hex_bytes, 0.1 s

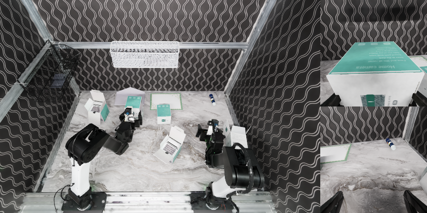R 285 800 492, 6 28 96, 99 7 -9, 92. L -157 765 576, 7 3 100, 100 -1 -7, 81. Camera 895, 1 78 63, 100 -1 0

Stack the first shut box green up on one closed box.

8008008008008008000007A87F87F58007D08182F0
